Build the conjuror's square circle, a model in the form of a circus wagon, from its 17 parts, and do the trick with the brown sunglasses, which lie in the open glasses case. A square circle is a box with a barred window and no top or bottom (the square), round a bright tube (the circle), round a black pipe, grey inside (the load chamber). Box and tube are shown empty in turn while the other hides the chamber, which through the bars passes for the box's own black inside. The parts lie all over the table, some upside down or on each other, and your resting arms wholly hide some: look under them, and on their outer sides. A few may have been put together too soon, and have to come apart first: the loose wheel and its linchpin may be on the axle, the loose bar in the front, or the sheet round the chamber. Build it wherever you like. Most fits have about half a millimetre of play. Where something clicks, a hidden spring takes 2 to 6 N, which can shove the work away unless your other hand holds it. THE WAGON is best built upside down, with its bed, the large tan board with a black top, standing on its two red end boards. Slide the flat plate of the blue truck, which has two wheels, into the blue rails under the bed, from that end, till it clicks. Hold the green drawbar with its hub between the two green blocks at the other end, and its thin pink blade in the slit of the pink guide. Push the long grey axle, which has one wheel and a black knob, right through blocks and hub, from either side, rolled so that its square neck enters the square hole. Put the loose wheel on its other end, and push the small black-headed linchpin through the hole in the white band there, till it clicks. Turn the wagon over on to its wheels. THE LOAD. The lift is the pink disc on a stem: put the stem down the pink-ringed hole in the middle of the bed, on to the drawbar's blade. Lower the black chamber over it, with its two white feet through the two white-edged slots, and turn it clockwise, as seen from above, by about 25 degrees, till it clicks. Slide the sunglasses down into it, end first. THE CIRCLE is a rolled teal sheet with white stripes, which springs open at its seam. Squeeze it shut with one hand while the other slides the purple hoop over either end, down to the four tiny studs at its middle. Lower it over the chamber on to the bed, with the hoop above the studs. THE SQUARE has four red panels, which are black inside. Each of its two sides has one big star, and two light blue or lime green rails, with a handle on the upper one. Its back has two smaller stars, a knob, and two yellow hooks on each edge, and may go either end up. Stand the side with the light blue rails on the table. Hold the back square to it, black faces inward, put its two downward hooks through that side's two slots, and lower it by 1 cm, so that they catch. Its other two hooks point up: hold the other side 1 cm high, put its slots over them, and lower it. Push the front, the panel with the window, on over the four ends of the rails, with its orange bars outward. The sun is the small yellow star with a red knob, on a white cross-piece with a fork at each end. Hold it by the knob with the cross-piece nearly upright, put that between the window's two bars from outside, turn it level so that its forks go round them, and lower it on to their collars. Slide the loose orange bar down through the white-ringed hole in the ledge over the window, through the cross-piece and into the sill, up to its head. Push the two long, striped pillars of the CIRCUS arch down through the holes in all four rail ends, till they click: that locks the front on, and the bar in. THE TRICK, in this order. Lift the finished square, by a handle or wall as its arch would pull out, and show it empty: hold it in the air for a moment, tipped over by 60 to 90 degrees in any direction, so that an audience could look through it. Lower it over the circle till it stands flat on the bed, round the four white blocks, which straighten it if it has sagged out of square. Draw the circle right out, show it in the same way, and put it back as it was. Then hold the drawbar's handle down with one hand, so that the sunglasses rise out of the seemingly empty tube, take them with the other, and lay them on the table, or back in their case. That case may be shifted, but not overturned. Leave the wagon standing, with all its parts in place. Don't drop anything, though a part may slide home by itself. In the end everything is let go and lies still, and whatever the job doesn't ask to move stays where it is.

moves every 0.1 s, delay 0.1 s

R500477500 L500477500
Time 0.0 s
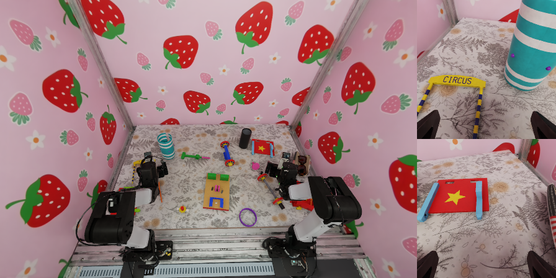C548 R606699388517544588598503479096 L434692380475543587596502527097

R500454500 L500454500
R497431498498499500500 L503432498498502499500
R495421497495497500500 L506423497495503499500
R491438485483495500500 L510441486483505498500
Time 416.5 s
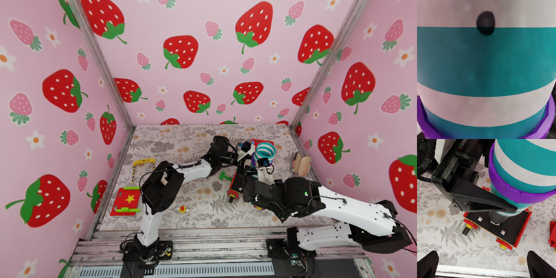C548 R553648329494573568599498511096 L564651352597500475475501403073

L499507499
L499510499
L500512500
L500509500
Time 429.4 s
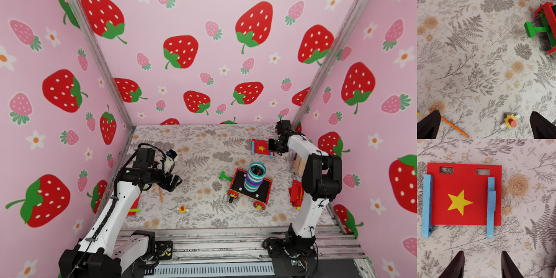C548 R605694410510589544599497484040 L467669349540579546581493442095

R509508523504500501500 L481497500497493508500
R509508523504500501500 L482496501498493507500
R510509520503500502500 L484495502498494506500
R509508516503500502500 L485495503499495505500
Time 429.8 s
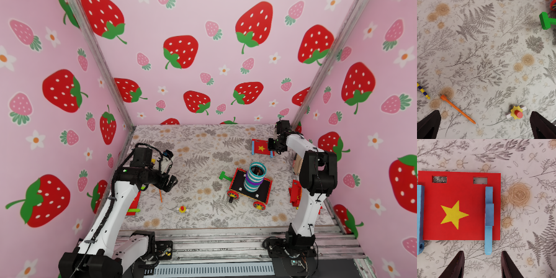C548 R606697414511589545599497484040 L463669348533582546584496446095

R508505515503500501500 L487494503499496505500
R507504514503500501500 L490495503499496505500
R506504514503500501500 L491495504499497504500
R507505514503500501500 L490496504499496504500
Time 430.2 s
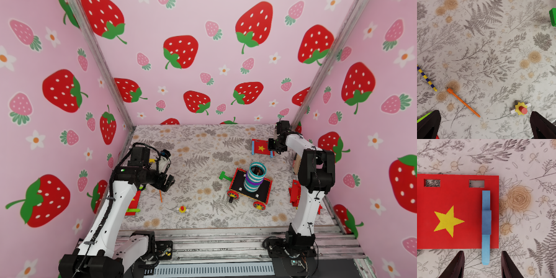C548 R607700416511589545598497483040 L460669348529584546586498449095

R507505513503500501500 L491496504499496504500
R507503511503500502500 L493496504499497503500
R506501509503499502500 L495496505
R505498509503499501500 L496496505
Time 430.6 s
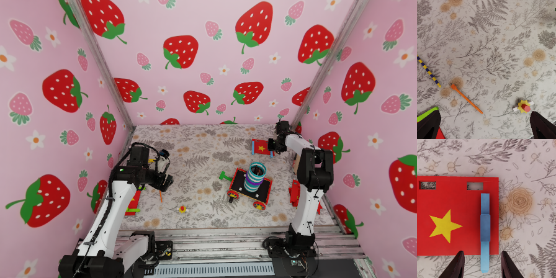C548 R608702418511589544598497482040 L458669347526585546587500451095

R504498509503499501500 L497497505
R503498509503499501500 L497497505
R503500508 L498497505
R503500506 L498499503
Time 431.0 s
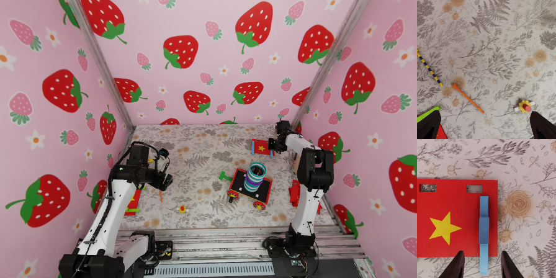C548 R609701419511588546598497483040 L458668348525585546588500452095

R502500504
R501499503
R500499502
hold
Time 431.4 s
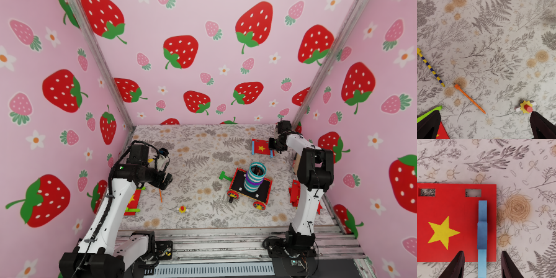C548 R609701420510588547599498483040 L457668349524585546588501452095

hold
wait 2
R501506502
R501511505
R502514508
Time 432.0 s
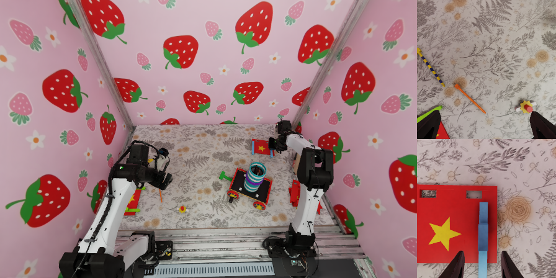C548 R609703421510588547599498483040 L457668349524586546588501452095

R502514508
R501509507501501501500
R501505507
R501503507
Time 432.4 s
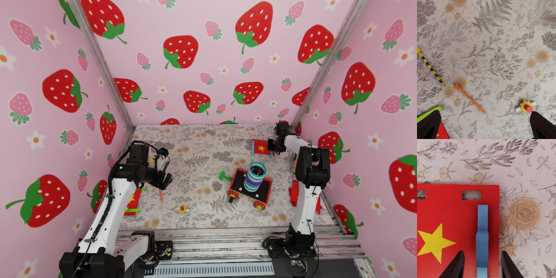C548 R610707422509588546599498483040 L457668349524586546588501452095

R501504507
R501505506
R501507506
R501504504
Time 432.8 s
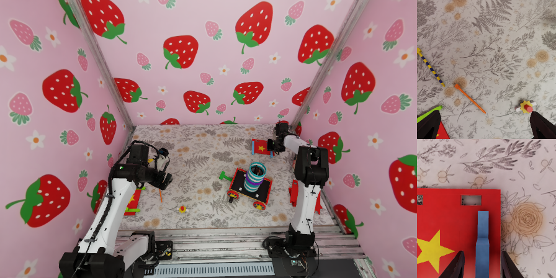C548 R610710424509588546599498483040 L457668349524586546588501452095

R501501503
R501499502
R500498502
hold
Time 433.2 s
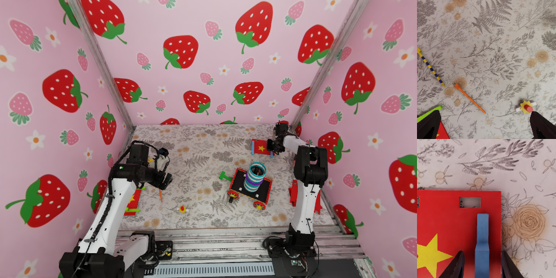C548 R610710425509588547599499483040 L457668349524586546588501452095

hold
hold
R500499500500500500460
R500499500500500500460
R500500500500500500483
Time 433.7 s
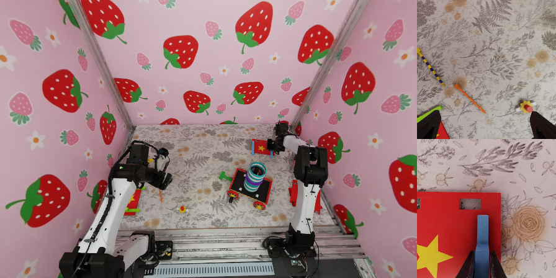C548 R610710425509588547599499483012 L457668349524586546588501452095

R500500499500500500489
R500500499500500500489
R500500499499500500489
R500497499
R500493499
R500482499
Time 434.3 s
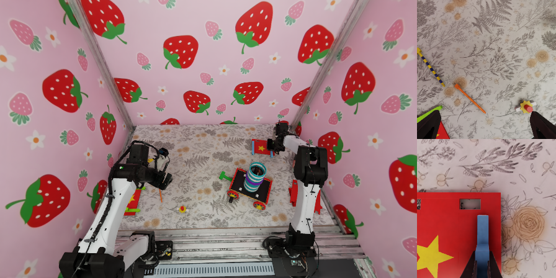C548 R610710425509588547599499483012 L457668349524586546588501452095

R500473499
R500476498
R500481497
R500487496
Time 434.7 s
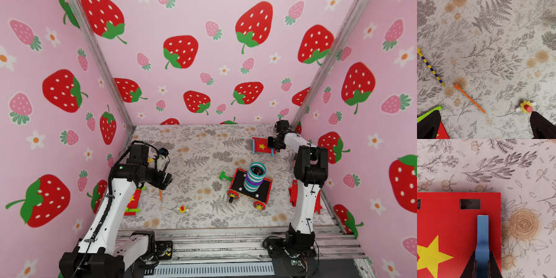C548 R610706425509588546599499483012 L457668349524586546588501452095

R500486497
R500485499
R500485500
R500485501
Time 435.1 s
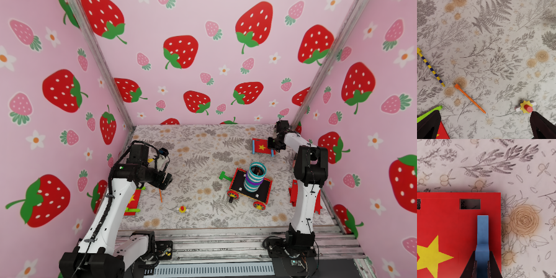C548 R610707424509589544599498483012 L457668349524586546588501452095

R501485501503500499490
R501487502503500499490
R500492502
hold
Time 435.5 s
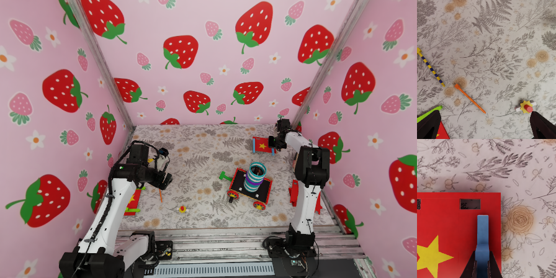C548 R610702425509588547599499483012 L457668349524586546588501452095

R500503500
R500503500
R500503500
R499503500
R499503500
R500503500
R500503500
R500503500
R500503500
R500503500 L507499500501505506496
R500503500 L513498500502510511500
R500503499 L517497500504514517493
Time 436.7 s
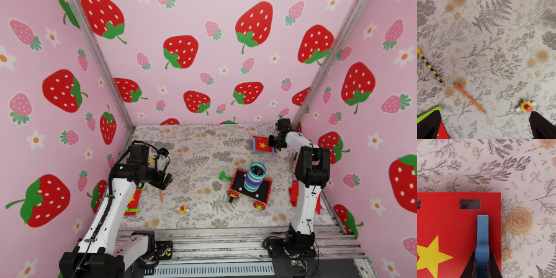C548 R610702425509588547599499483012 L458668349524586545587502451093

R500503499 L516495502505515520494
R500503499 L512495502506515522493
R500503499 L510495503506514523493
R500503499 L509496502506514523493
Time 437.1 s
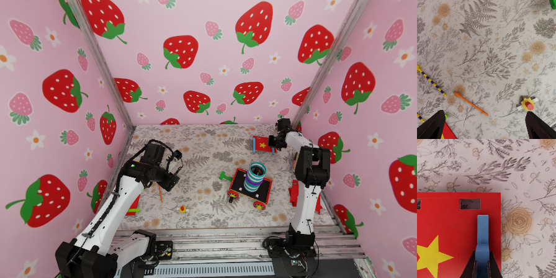C548 R610702425509588547599499483012 L466667348519588544575516436084

R500503499 L509495502506514524493
R500503499 L509494502506514524493
R500503499 L509494503506515524493
R500503499 L509494503506515524493
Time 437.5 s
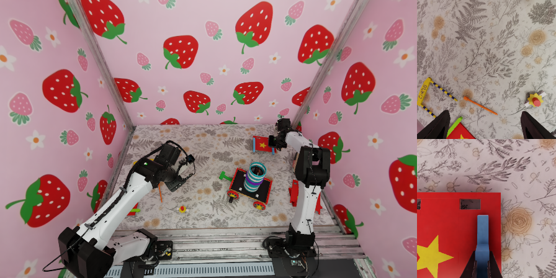C548 R610702425509588547599499483012 L473667348510589546558532425074

R500503499 L508494503507515524493
R489496492496502503490 L507494502506513522493
R478489485493504506490 L504494502506511520493
R468481479491506509490 L503493503506510518495
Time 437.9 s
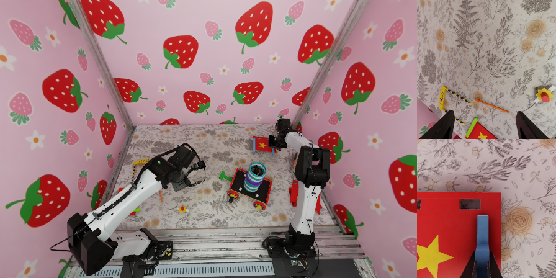C548 R610702424509589545598499482012 L479667348501588548538544419064

R470478484493505508490 L500494503505507514500
R467472481493505509490 L501494503505508514493
R467469477492507510490 L503493502505509515495
R464465474491508512490 L506493502505511517500
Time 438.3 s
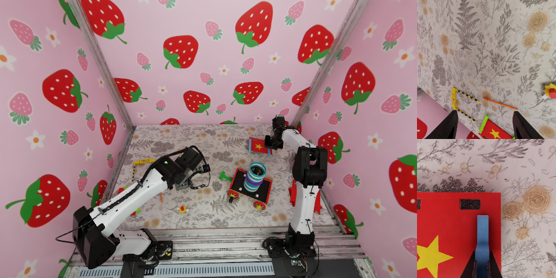C548 R602700419506593537597503478012 L481666348495586551525550417057

R459461472491508513490 L507493502505511517494
R458459470490508513490 L506493503505511518495
R458459467490509513490 L506493502505511518500
R471466473492507510490 L502493502505507514500
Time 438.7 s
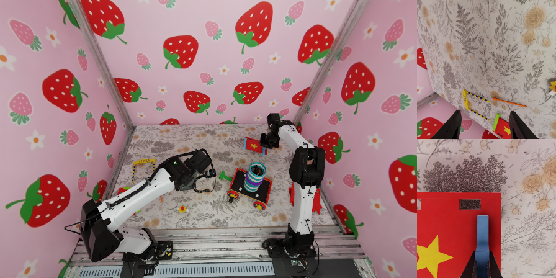C548 R591694414499596528595510470012 L485666348491584554509555417051

R471469471491507510490 L501493502505507514495
R469467471490507511490 L502493502505508515495
R463464469490508512490 L506493502505511516495
R458466466488508513490 L508493502505512517493
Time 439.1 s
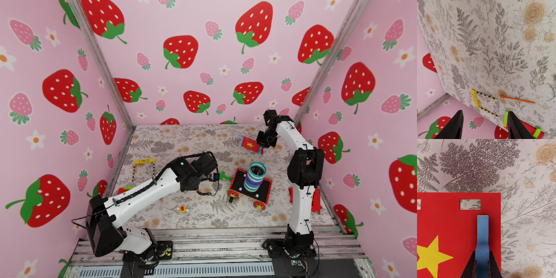C548 R581685408491597521591516462012 L489665348487581557494557418046

R457472462486508513490 L507493503506512518493
R459474461485509513490 L507492503506511518500
R459479461484509513490 L507492503506512518500
R458482461483510514490 L507491503506512519500
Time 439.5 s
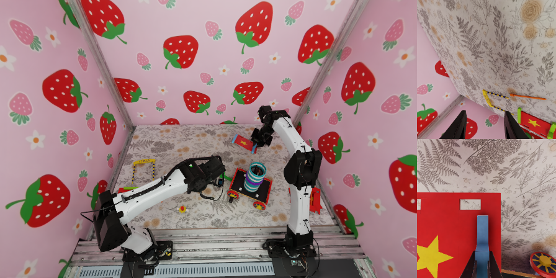C548 R571679402483598514587522455012 L492665348484578561479557421040

R459486463483509513490 L506491503506512518500
R458490463483509513490 L507491503506512518500
R457493463483509513490 L507491503506512519500
R459496464483509513490 L508491502506512518500
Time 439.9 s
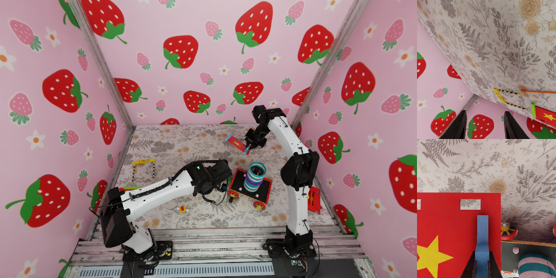C548 R559675394473596505580526446012 L496665348482574565462555426040

R459498463483509513490 L509491502507513520500
R458497462483510513490 L510490502507514521500
R466492469488508512490 L508490503507511518500
R464487471490508513490 L509490503507512519500
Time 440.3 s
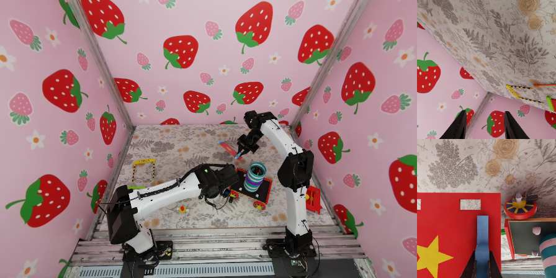C548 R547679386464593492573523436012 L501664348480569570445551434040

R462485471490509514490 L510490503507514521500
R459487469489509515490 L514489503508516523500
R456489467488509515490 L516489503508518524500
R455489468487509515490 L516488504508516523500
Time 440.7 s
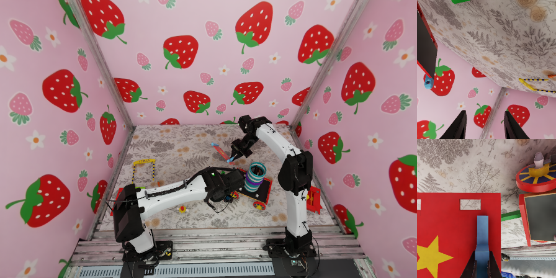C548 R537680378454588487566523428012 L505664347480564574429543444040

R456488470488510515490 L514488504508515521500
R459487473489509515490 L513488504508513518500
R470485479492507512490 L508490503507509514500
R474483483493506512490 L504491503506506510500
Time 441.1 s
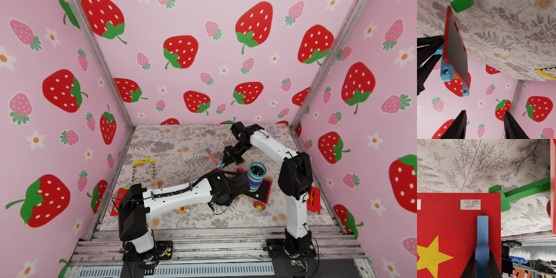C548 R525682371445581482557521421012 L509662348482558579416533457040

R477483484494505511490 L501493503505503508500
R478485482493504510490 L500493502505502506500
R479485482494503509490 L499494502504501505500
R482486483494502508490 L500494502504501505500
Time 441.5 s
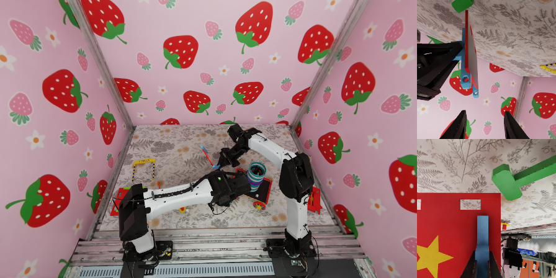C548 R519682368438576481551521416012 L510662348482556581413530460040

R486485484495502507490 L500495501504501504500
R488484485496502507490 L500497500503500503500
R488484485496501506490 L499498500
R488484485496501506490
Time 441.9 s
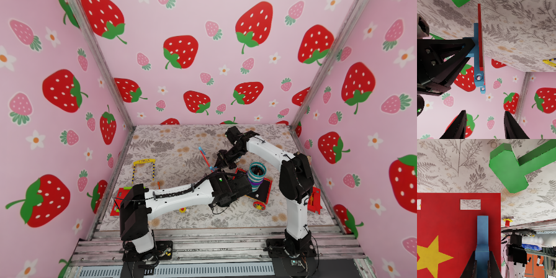C548 R515683366435573480547519414012 L511661348481553583412528462040

R489485486496500506490
R493485486496500505490
R495485488497499505490
R496484488498499504490
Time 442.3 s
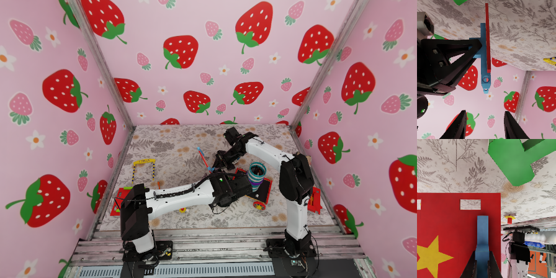C548 R513683365433572480546518413012 L511661349481552583412528462040

R497485488498499504490
R498485488498499504490
R498485487498498503490
R497487490498498503490
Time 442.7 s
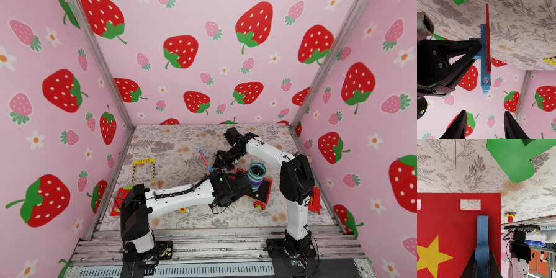C548 R513682364432571480545519413012 L510660349480552583412528462040

R498492492
R500497496
hold
hold
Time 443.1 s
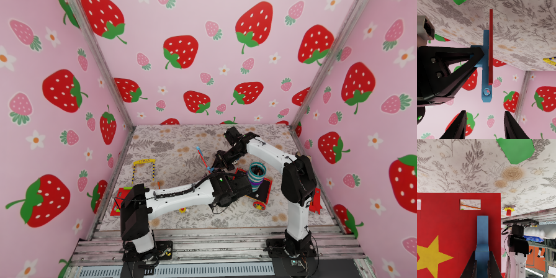C548 R512679362431569478546519413012 L510660349480552583412528461040

hold
R500499502
R500499502
R500499502
R500499502
R500499502
R500499502
R500499502
R500499502 L498503505499500500495
L497507510499500500495
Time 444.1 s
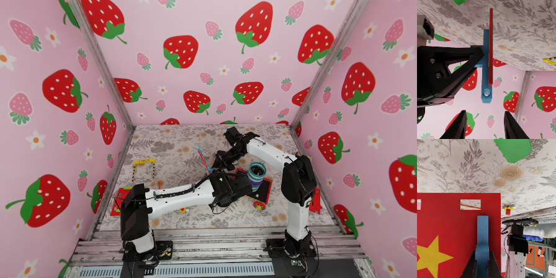C548 R512679362431569478546518413012 L510660349480552583412528461039

L497510513
L495512514
L496512511
L498509508
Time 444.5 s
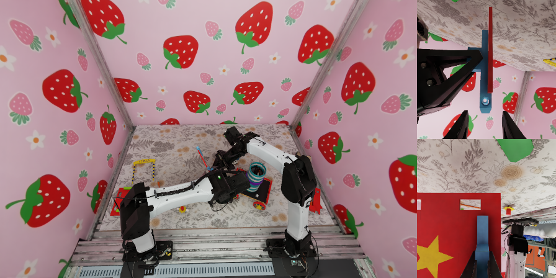C548 R512679362431569478546519413012 L509663352479552583413528460036

L499507507
L498505506
L497506507
L497506507
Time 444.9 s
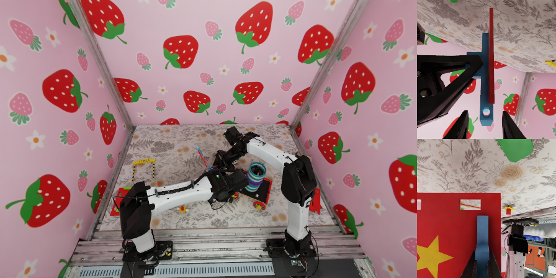C548 R512679362431569478546519413012 L509664354480553583412528461036

L497506506
L498504504
L498503502
L498502500
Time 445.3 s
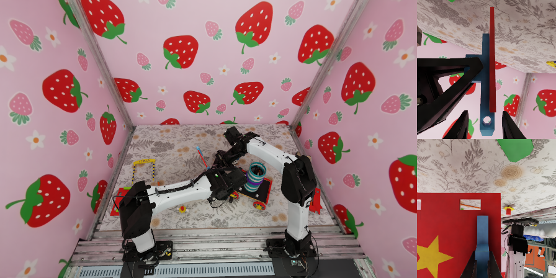C548 R512679362431569478546519413012 L509666356480553583412528461036

L497502500
L496503500
L497502500
L497501500
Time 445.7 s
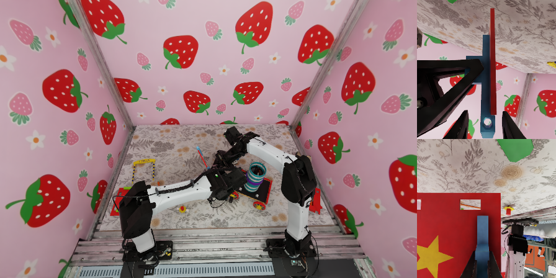C548 R512679362431569478546519413012 L509666356480553582412527461036

L499497500
L499497500
L499497500
hold
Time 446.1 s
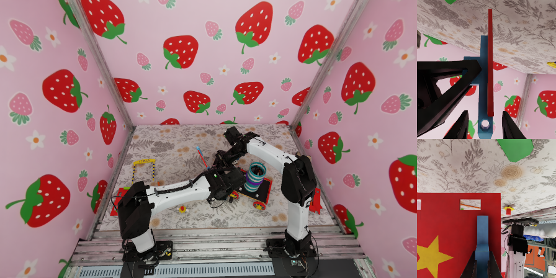C548 R512679362431569478546519413012 L508666356481553582412527462036

hold
hold
hold
L500501500499500500465
L500501500499500500465
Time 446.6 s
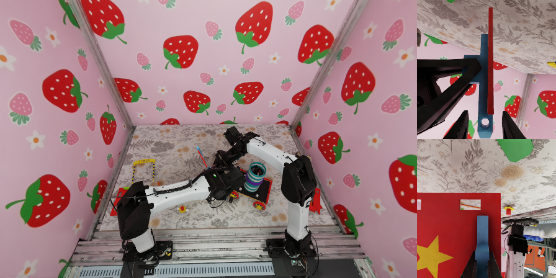C548 R512679362431569478546519413012 L508666356481553582412528462015

L500501500500500500486
L500500500500500501487
L500500500500500501487
L500500500500500500487
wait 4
R500500500501500500530
R500500500500500500530
R500501500500500500523
